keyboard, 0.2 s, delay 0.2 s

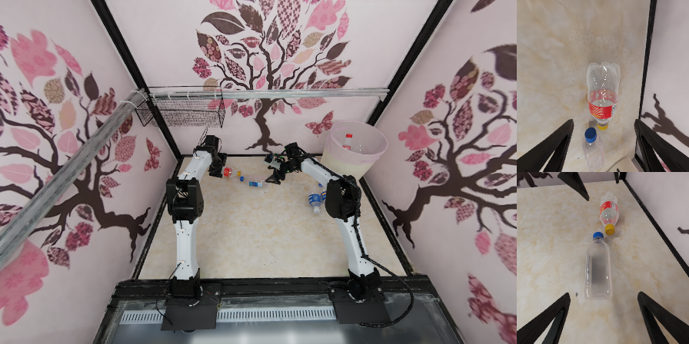R 55 705 574, -75 64 15, 19 -2 98, 87. L -206 701 616, 10 90 43, 19 -44 88, 80. Camera 799, 0 77 64, 100 0 0

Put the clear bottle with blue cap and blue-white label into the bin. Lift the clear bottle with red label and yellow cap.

R> z2 L> x1
